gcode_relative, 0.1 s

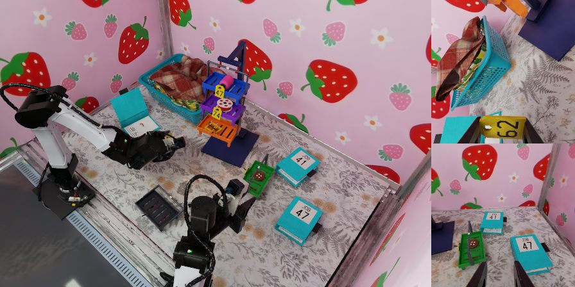R 252 -273 228, 98 -9 -17, -9 -100 0, 29. L 319 121 124, 90 22 -37, -19 -56 -80, 42. Camera -173 -534 1025, 49 43 -76, 65 -76 -1

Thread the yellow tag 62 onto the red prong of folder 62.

T1 G91 G1 X0.0 Y0.0 Z0.0 A0.0 B0.0 C0.0 S30.1
T2 G91 G1 X-3.1 Y13.4 Z-4.5 A-2.6 B1.1 C0.4 S37.0
